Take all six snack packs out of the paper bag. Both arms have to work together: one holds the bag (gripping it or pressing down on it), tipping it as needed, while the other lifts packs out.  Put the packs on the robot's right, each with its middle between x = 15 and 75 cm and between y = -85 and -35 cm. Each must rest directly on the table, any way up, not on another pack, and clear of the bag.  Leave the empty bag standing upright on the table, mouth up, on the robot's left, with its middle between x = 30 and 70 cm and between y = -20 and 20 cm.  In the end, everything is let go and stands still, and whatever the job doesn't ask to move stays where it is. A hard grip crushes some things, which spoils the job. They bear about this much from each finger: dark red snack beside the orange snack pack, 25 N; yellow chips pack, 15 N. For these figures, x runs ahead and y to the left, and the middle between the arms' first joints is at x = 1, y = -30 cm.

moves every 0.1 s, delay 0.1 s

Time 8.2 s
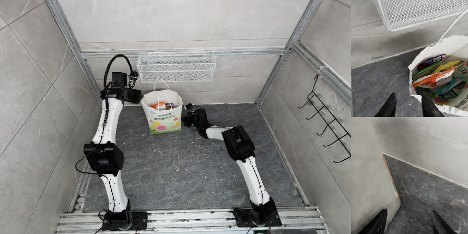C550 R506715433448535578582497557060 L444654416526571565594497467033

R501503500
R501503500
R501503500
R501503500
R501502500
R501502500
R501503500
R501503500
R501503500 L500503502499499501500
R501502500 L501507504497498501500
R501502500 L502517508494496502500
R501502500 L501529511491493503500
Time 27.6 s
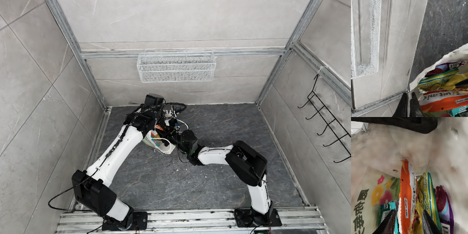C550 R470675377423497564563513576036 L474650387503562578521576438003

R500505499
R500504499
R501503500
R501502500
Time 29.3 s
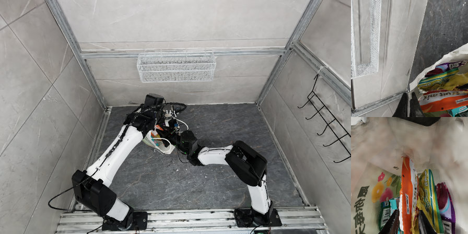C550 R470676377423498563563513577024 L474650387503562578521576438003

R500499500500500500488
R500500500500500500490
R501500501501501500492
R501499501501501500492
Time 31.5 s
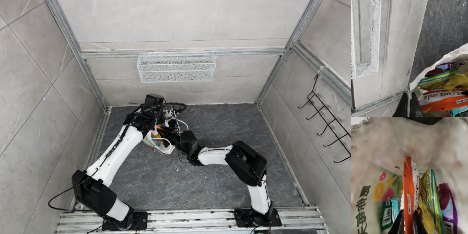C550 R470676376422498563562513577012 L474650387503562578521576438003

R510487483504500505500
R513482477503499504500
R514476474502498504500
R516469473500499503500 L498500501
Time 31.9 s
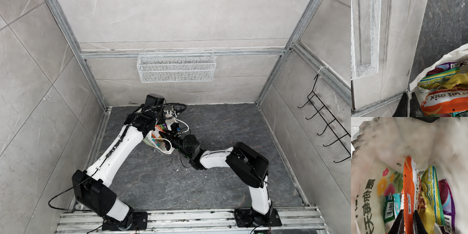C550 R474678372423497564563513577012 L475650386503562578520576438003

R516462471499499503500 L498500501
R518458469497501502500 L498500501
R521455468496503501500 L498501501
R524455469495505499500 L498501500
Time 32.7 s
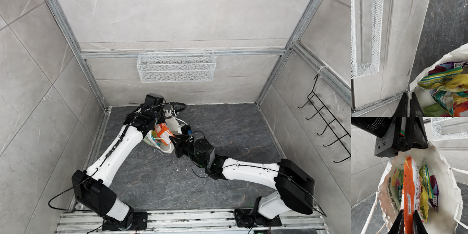C550 R488663355431512571572514568012 L474650387503562579522576439003

R528479477493504497500 L500502499
R528477475495502499500 L500502499
R527472474497501501500 L500502499
R527465471499500504500 L500502499
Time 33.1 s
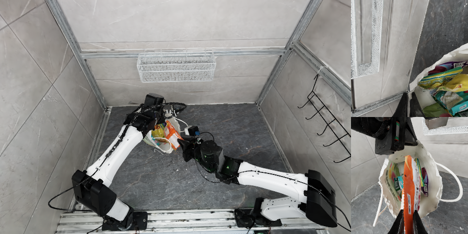C550 R499659348437523574577513562012 L474650387503562579521576439003

R528465471500499504500 L500502499
R526468472500499504500 L500502499
R527468472500499504500
R527469472500498504500 L500502499
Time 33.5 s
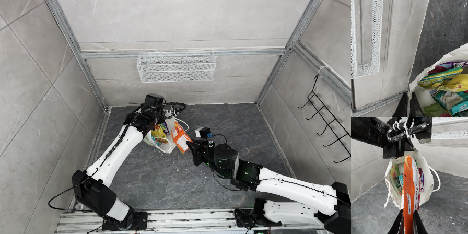C550 R507652341437523575578513561012 L474650387503562579521577439003

R526468473500498504500
R531467477501499504500
R535466480501499503500
R532466485502499503500
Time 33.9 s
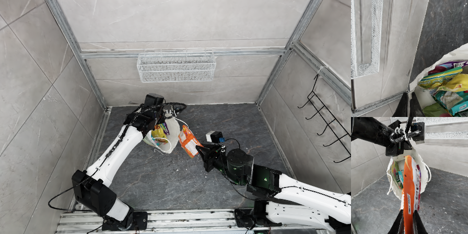C550 R518648334438526574578511561012 L474650387503562579521576439003

R535472495503500500500
R537481504503500496500
R538488509503500494500
R533493511503498492500
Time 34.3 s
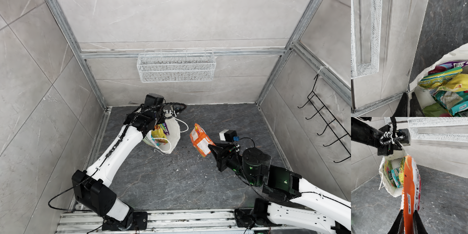C550 R531646336445530578583506556012 L474650387503562578521576439003

R527494512504495491500
R523496515505494490500
R519497517506493489500
R515498518506492489500
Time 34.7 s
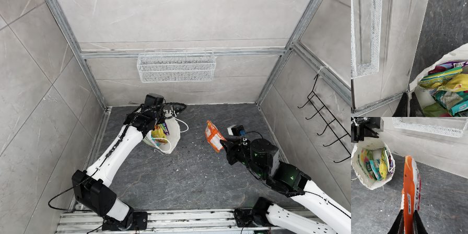C550 R543651343455537581586495551012 L474650387503562578521576439003

R512501521506492488500
R503497514506491492500
R503498515507491492500
R507500518507492491500
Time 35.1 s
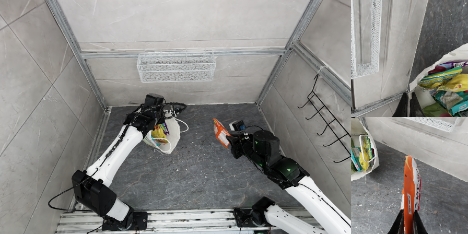C550 R551656351462544581585482549012 L474650387503562578521576439003

R513502525508494489500
R507496521508494493500
R504495521509493492500
R506494524511493492500
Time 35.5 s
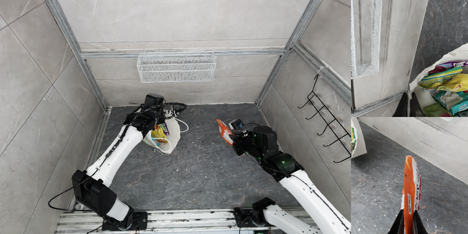C550 R558664358469550581582471549012 L474650387503562578521576439003

R511497531511495489500
R508494525510496493500
R507493526510495492500
R510492528512495491500
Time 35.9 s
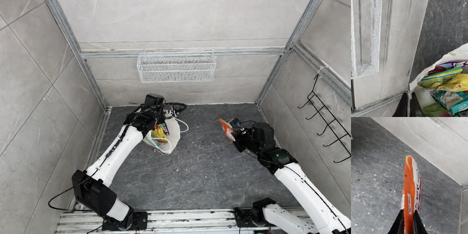C550 R563670364476554581578461549012 L474650387503562578521576439003

R516496535512497488500
R509494527510496491500
R509493528511496491500
R513492531512497489500
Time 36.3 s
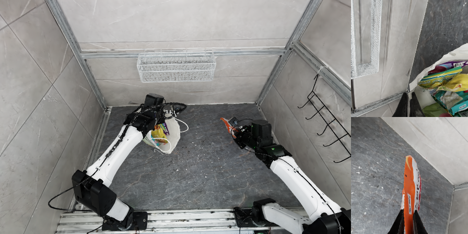C550 R569675372483555581572451549012 L474650387503562578521576439003

R519496537512498487500
R514494530511498490500
R514494530511498490500
R515492533512498489500
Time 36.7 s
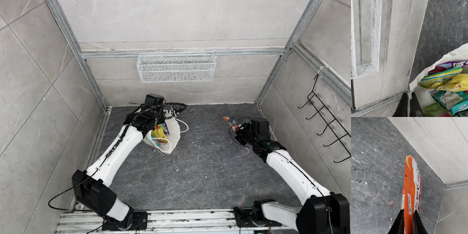C550 R575681379490556582565441548012 L474650387503562578521576439003

R520496539512499487500
R515493533511499489500
R516491533512499489500
R517489536513498488500
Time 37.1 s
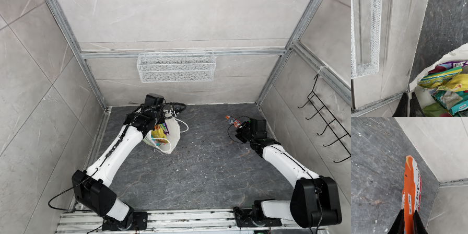C550 R581688387499556583557433547012 L474650387503562578521576439003

R523493541513499486500
R517490535512499489500
R517485537513499488500
R518481541515499487500
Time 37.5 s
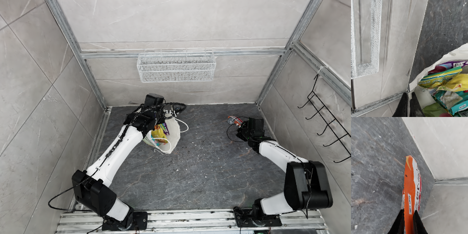C550 R588695394507556583549426546012 L474650387503562578521576439003

R523484546515499485500
R519481539514499488500
R519481539514499488500
R519479543515499487500
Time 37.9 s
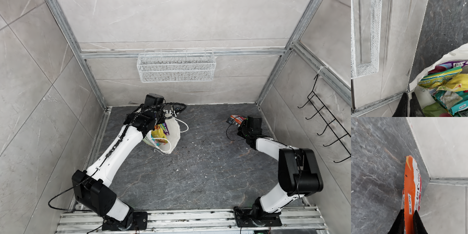C550 R595701401515553583538419545012 L474650387503562578521576439003

R523483549515500485500
R519482540514500488500
R520483538514500487500
R522482540514500486500
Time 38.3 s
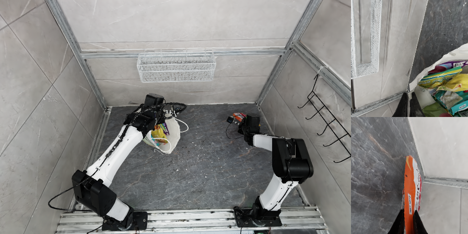C550 R601707410522549584528414542012 L474650387503562578521576439003

R525485547515500484500
R520483538513500487500
R518487536513499488500
R515487536513499489500
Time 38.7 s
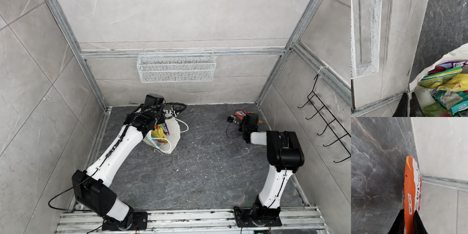C550 R608712418530544585517410540012 L474650387503562578521576439003

R514487536514499490500
R510492530512499493500
R505491525512498496500
R503489524512498498500
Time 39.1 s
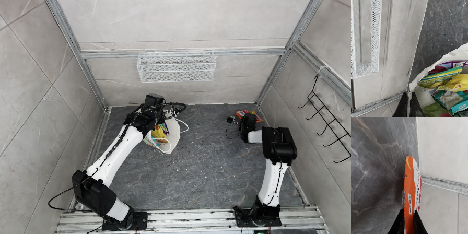C550 R612718424533540586510408539012 L474650387503562578521576439003

R502486521512498499500
R501488517510498499500
R500491515509498500500
R500493514508498500500
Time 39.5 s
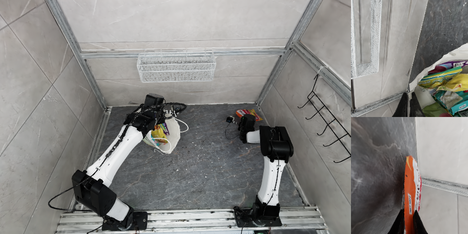C550 R612720427534535587508407535012 L474650387503562578521576439003

R500495513507498500500
R499497512506497501500
R499499511505497501500
R498501510504497501500
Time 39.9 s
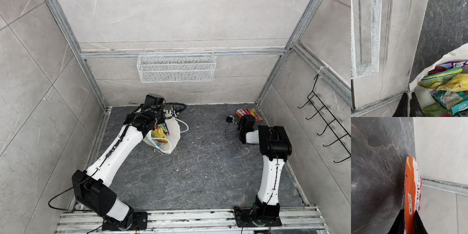C550 R613720429535533588507406532012 L474650387503562578521576439003

R498500509504497501500
R498500508503497501500
R498499507503497502500
R498499507502497502500
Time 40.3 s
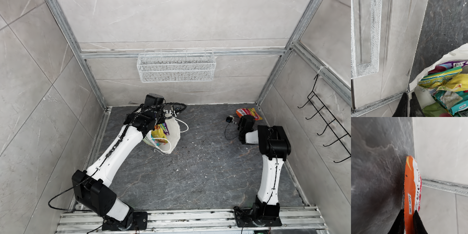C550 R613720429535531588507405531012 L474650387503562578521576439003

R498499507502497502500
R498499507502497502500
R498499506502497502500
R498499504502498501500
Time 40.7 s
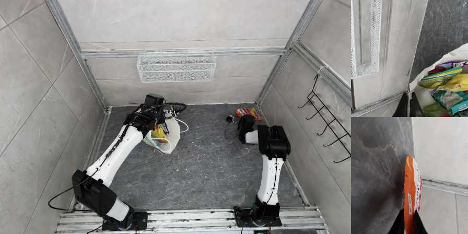C550 R613720430535531588507405530012 L474650387503562578521576439003

R497499503
R497499502
R497499501
R497499501
